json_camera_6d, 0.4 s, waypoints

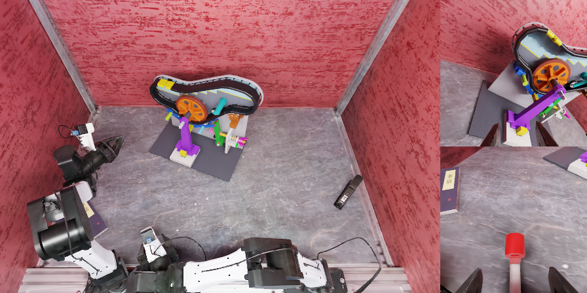R -209 305 850, -41 -35 84, 88 -38 28, 63. L -351 -25 930, 53 -63 57, 69 -7 -72, 35. Camera 962, 3 -57 -82
{"right": {"position": [-0.209, 0.305, 0.850], "rotation": [-0.218, -0.857, -0.467, 0.884, -0.377, 0.279], "gripper": 0.063}, "left": {"position": [-0.351, -0.025, 0.930], "rotation": [-0.492, -0.771, -0.404, 0.694, -0.066, -0.717], "gripper": 0.035}}

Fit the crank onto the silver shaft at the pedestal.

{"right": {"position": [-0.228, 0.290, 0.887], "rotation": [-0.215, -0.861, -0.461, 0.882, -0.374, 0.287], "gripper": 0.063}, "left": {"position": [-0.351, -0.025, 0.929], "rotation": [-0.490, -0.771, -0.406, 0.695, -0.064, -0.717], "gripper": 0.034}}
